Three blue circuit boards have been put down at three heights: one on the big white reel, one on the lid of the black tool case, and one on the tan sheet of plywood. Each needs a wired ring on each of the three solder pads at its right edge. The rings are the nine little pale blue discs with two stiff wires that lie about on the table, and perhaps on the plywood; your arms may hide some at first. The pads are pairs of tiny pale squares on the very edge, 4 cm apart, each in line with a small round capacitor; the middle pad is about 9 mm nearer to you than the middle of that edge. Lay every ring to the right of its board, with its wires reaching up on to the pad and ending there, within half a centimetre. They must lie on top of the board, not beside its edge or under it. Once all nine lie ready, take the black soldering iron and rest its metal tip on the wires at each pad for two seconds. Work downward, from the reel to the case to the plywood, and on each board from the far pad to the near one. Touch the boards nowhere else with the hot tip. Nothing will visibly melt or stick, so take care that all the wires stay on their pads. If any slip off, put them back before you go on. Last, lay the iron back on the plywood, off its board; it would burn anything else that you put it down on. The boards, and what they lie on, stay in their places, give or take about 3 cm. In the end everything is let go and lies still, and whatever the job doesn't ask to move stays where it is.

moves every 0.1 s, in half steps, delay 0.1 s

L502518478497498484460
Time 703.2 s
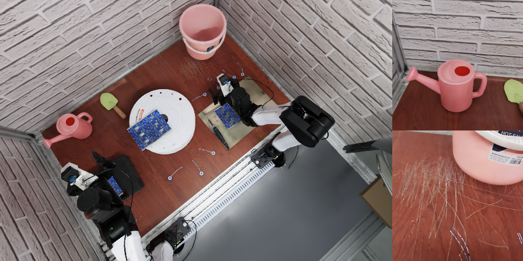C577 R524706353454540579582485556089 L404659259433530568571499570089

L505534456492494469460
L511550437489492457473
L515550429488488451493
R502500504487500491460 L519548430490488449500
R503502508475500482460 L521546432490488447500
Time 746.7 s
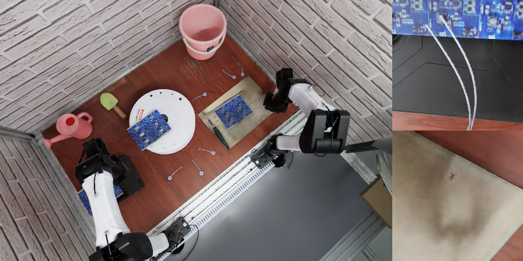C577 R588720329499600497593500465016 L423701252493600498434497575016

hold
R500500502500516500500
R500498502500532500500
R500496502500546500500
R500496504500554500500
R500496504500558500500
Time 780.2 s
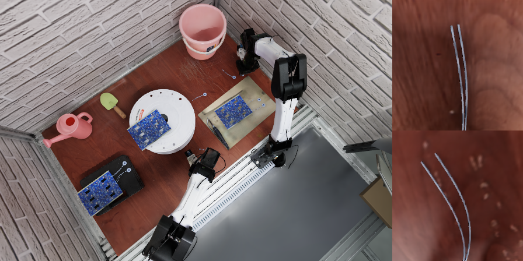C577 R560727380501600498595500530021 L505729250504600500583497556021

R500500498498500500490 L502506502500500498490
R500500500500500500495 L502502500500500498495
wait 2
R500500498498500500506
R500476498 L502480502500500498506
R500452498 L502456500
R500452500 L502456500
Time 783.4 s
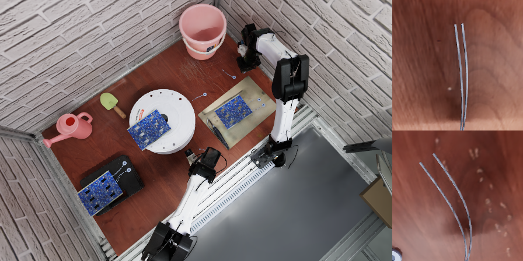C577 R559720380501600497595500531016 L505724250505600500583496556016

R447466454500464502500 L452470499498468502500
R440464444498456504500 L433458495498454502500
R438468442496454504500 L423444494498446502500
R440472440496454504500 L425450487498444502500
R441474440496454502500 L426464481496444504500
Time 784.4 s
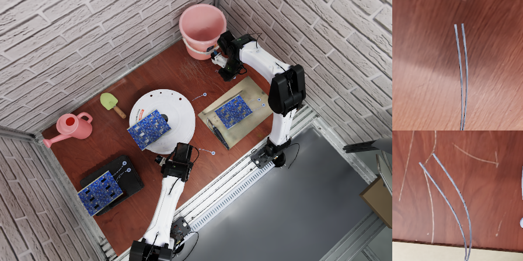C577 R534708361497600499568502573016 L483715252504600502543496590016

R443472438498454502500 L426486473494444506500
R441472440498454504500 L426488473492444507500
R440468444498454506500 L426486473492444507500
R438462446500454506500 L426486473492444507500
R436460449502452506500 L426482475495444508500
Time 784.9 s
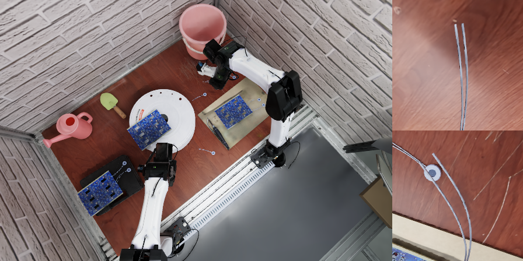C577 R521704349497600498545504589016 L468714251503600501509499600016

R434458449503452508500 L426480479497444508500
R436460449503452508500 L427478483499444508500
R436464449502454506500 L427476487499442508500
R436468447502452506500 L427476487499442508500
R436474445500452504500 L427478485499444508500
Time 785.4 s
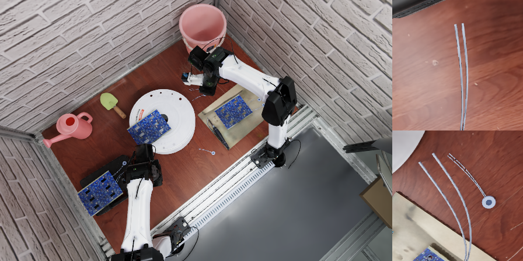C577 R509698340493600499520502598016 L456712249501600501478500598016

R438484446500452504500 L429482483497444508500
R436492447500452502500 L428486481494444506500
R436502447498452500500 L431488483492444507500
R434504447498452498500 L430490481492442507500
R434502447500452498500 L432492479492442507500
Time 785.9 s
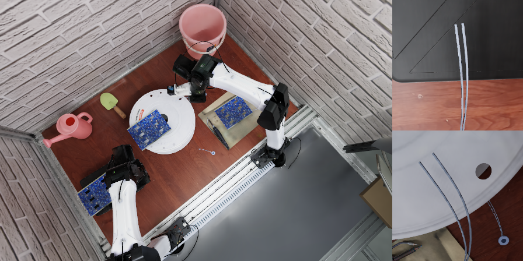C577 R494691327487599501488497599016 L440709249497600503444496583016

R440502450500454498500 L446494480492454505500
R450504453500460498500 L461498481492464503500
R461508463500466496500 L477500484492474503500
R478514478498476494500 L487500483492482503500
R481516483498480494500 L491504485492488503500
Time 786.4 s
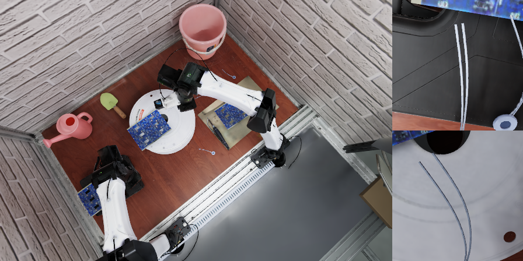C577 R484688319485599501466494594016 L431709248495600501427495568016

R483518485498482494500 L493510484494490500500
R479516483498482496500 L493514486494492500500
R481516481498482496500 L493516486494492500500
R483516483498484496500 L495518486494492500500
R483518485498484496500 L495520484494492500500
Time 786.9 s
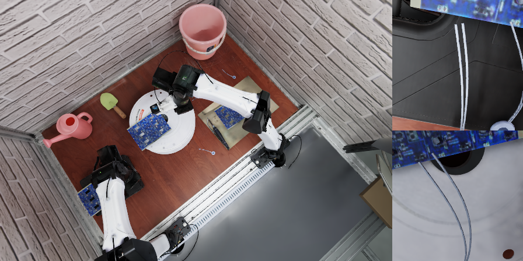C577 R480686316484599500456493590016 L430710248494600501425495566016

R483518487498486496500 L497522482494492500500
R483520487498486496500 L497522482492492501500
R487520491498488494500 L497518484492494501500
R491520493498492494500 L497514484494494500500
R496522496498494494500 L497510484494494500500
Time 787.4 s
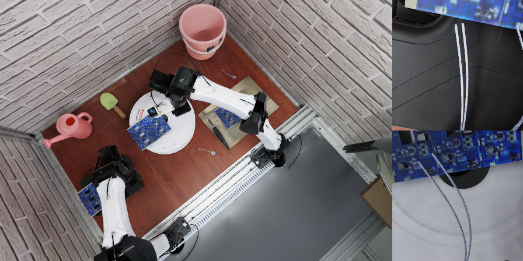C577 R477686314483599500451492587016 L430712248494600501424495565016

R498522496498494494500 L499510482494494500500
R498522498498494494500 L499508482494494500500
R498522498498494494500 L499508484494496500500
R498520498498496496500 L497504490
R498512498 L500502494
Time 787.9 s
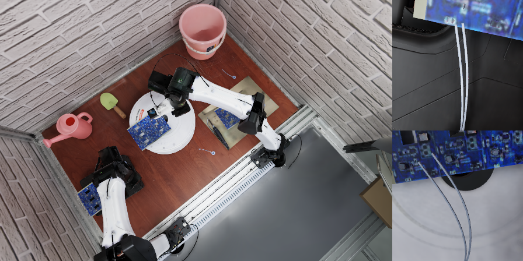C577 R477687313485599499450493586016 L430713247494600499423496564016

R498504498 L500500496
R498504498 L502500496
L502500496
L502500496
L502500496
L504500498
R502504500
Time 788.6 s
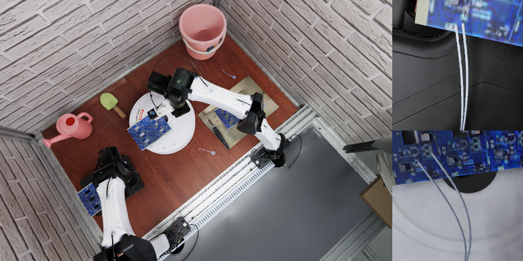C577 R477688313486599499449494586016 L429713247494600498423496564016

R502504500
hold
hold
hold
hold
L500500502500500500514
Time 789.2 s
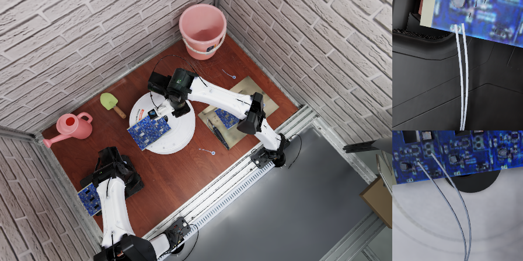C577 R477689313486599498449494586016 L429713246494600498423497564016

L500500502500500500508
hold
hold
hold
hold
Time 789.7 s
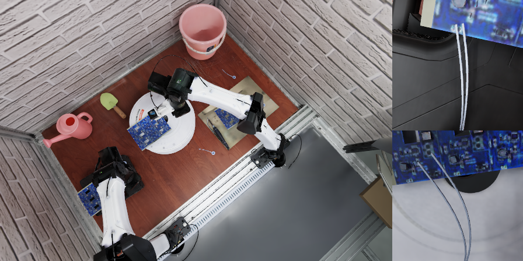C577 R477689313486599498449494586016 L430713246494600497423497564024

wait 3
L498482502
L500466502
R505516512498506494500 L498456502
R507530520495512490500 L498454502
R510540527495516488500 L500458498
R508530525495514492500 L502466498
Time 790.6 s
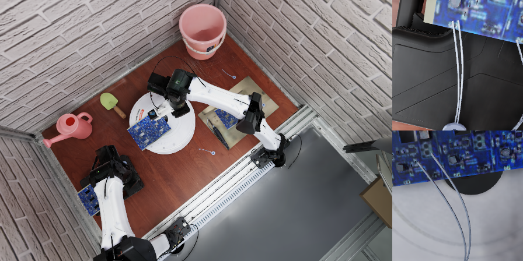C577 R477692313489599497449496586016 L429709246495600497423498563024

R506520522498512496500 L492474499502500502512
R503516514500508498500 L486478499504500502512
R503522508498506496500 L480482501506500504507
R503522508498506496500 L476484500
R503520508500506496500 L476486500
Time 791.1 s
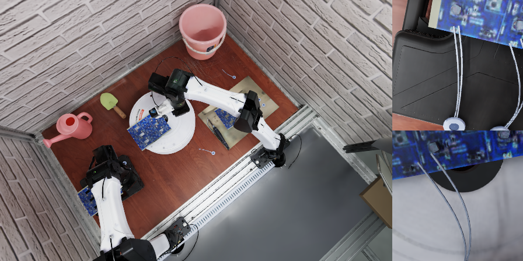C577 R478696316492600496453499588016 L429707246495600496422499563035

R503524508500506496500 L476486502504504502500
R503524510500506496500 L476488504504504502500
R503520510500506498500 L482490503
R503512510 L488496503
R503506510 L492496503
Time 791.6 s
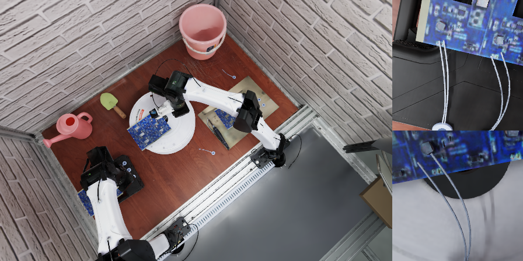C577 R478700316493600496454501589016 L425705246494600497422497562036

R501500510 L492496503
R501498510 L492496503
R503498510 L492496503
R503498508 L494496502
R502498506 L496498502
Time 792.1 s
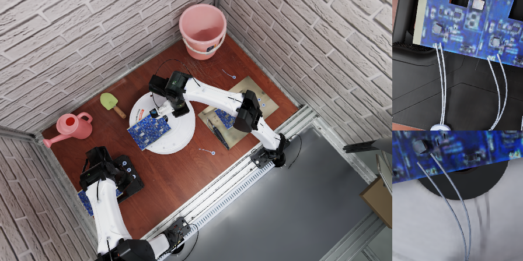C577 R478700316493600496455501589016 L425705246494600498422497563036

hold
hold
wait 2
R504500500
R506502500
R506502500
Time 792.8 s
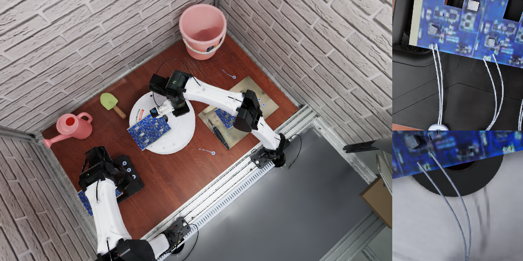C577 R478701317493600496456501590016 L424705246494600498423497563036

R504498500
R502492500
R502492500
R502492500
R502492500
R502492500
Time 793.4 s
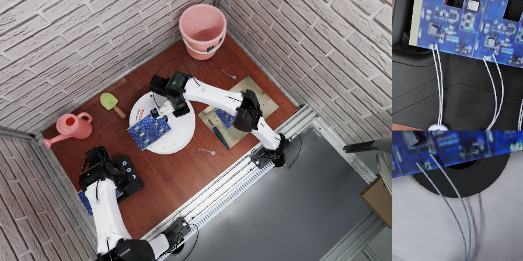C577 R478702317494600496456501590016 L424705246494600498423497563036

R502492500
R504492500
R502492500
R502492500
R500494500
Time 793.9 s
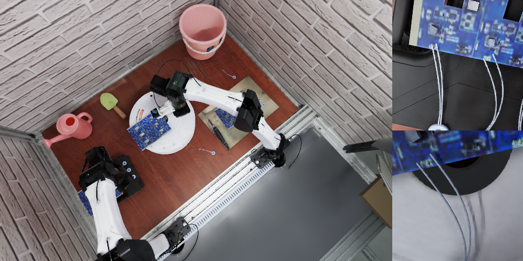C577 R479702317494600496456501590016 L424705246494600498423497563036

R500494500
R500494500
hold
hold
hold
R500498500500500500514
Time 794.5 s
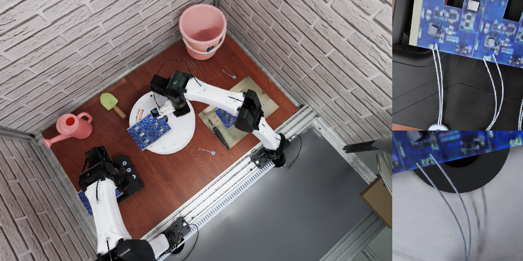C577 R479701317494600496456501590016 L424705246494600498423497563036

R498498500500500500508
hold
hold
hold
hold
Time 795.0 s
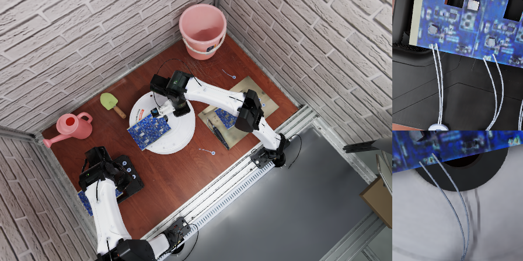C577 R479700317494600496456501590024 L424705246494600498423497563036

hold
R500488500
R500472500
R500458500500500502500
R504458498500500502500
R529492518498508494512
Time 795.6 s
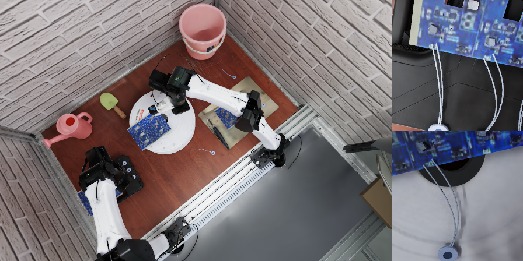C577 R477692317489599498456496590024 L424705246494600498423497563036

R549512539497514490512
R564522557497522488506
R567516567499526490500
R559510568502526494500
R555510564504524496500
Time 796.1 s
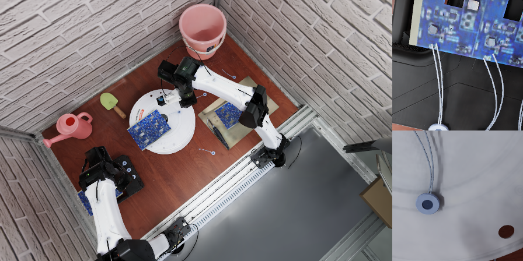C577 R488694326495600497466501594036 L424705246494600498423497563036

R553518562504524494500
R555526562504524494500
R551538560504524494500
R550546557504522496500
R546550557504522496500
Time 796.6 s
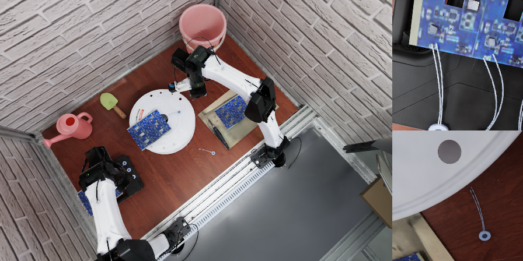C577 R499698338500600498481502598036 L424705246494600498423497563036

R540548555506520498500
R525534542506516500500
R521534535506512500500
R518534529504510500500
R518534523504510500500
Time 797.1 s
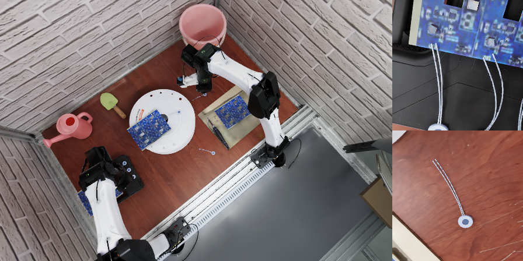C577 R506705347503600499492501600036 L424705246494600498423497563036

R513534517502508500500
R507534510502506500500
R500532504
R500532502
R500530502
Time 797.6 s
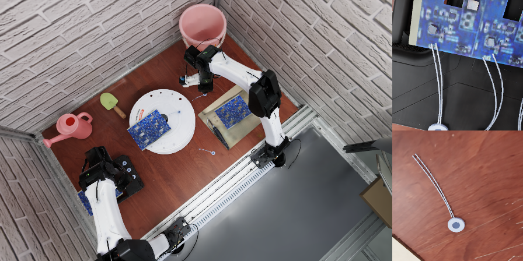C577 R508710349503600500495500600036 L424705246494600498423497563036

R502532502
R502532502
R504532500
R504526500
R504524500
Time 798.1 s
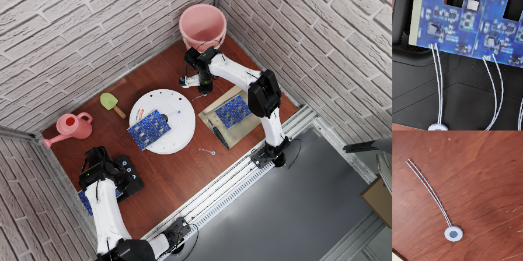C577 R508713350502600501495499600036 L424705246494600498423497563036

R504520500
R506518500
R506518498
R506520498
R506516498
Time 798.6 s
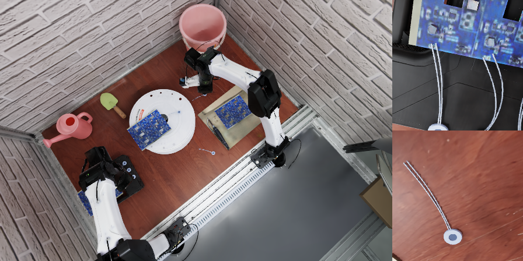C577 R508714350502600501496499600036 L424705246494600498423497563036

R504512500
R502510500
R502508500
R502508500
R502506500
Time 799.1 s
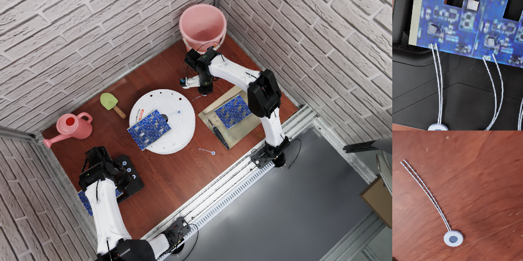C577 R508715350502600501496499600036 L424705246494600498423497563036

R502506500
R500506498
R500506498
hold
hold
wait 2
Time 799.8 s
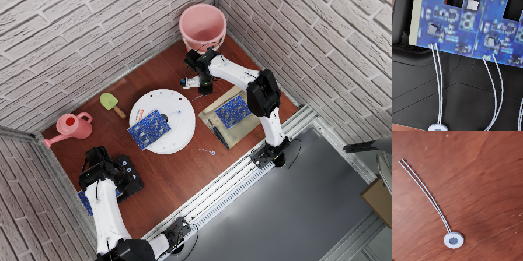C577 R509716350503600501496500600036 L424705246494600498423497563036

hold
R504516498
R506530498
R508540497
R502526504
R497520508
R495520508
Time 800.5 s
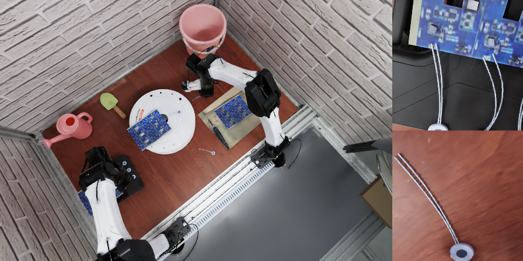C577 R510721348504600499496501600036 L424705246494600498423497563036

R498518506
R500518504
R500516504
R498514504
R500514504
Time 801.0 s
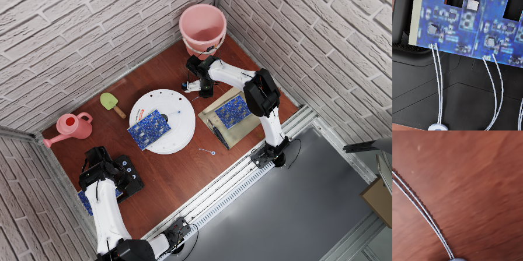C577 R510724349503600500497500600036 L424705246494600498423497563036

R500516504
R500518502
R500514502
R500508502
R500506502
